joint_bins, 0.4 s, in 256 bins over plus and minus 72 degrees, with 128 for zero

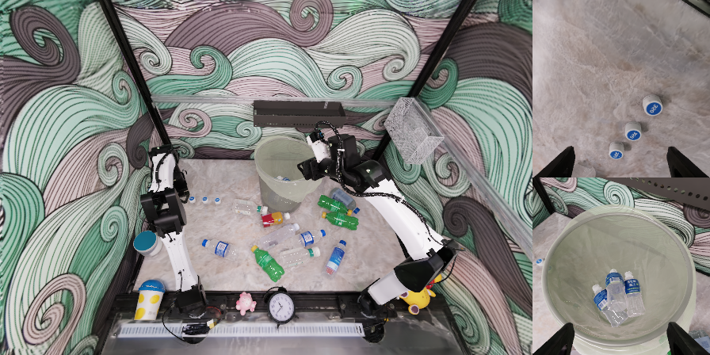R joints 30 91 102 -47 1 0, 389 -82 364, 72 40 -57, 49 -87 1, 75. L joints 18 130 124 -86 0 -99, 412 429 127, -3 -1 -100, 90 43 -3, 76. Camera -142 84 913, 64 -2 -77, 0 -100 2

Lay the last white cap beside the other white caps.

128 128 128 128 128 129 205 128 128 127 128 128 128 207
